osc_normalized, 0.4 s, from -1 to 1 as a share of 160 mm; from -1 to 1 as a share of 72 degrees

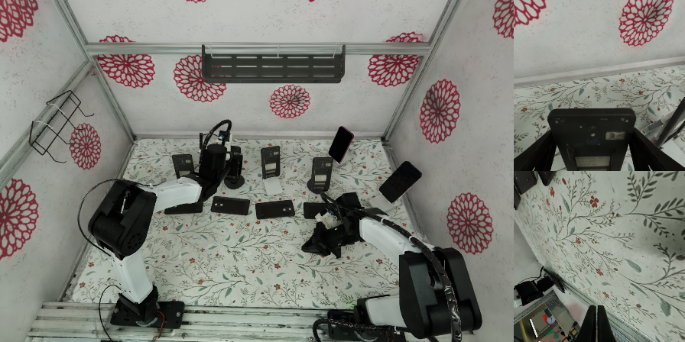R 193 -148 80, -3 70 -71, -22 -70 -68, 1. L 490 113 162, 90 -15 -40, -17 -98 -2, 70. Camera -148 -35 867, 63 5 -78, 6 -100 -2

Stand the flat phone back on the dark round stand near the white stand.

[0.000, 0.000, 0.000, 0.000, 0.000, 0.000, 0.96, -0.003, 0.003, 0.000, 0.000, 0.001, 0.000, 0.39]
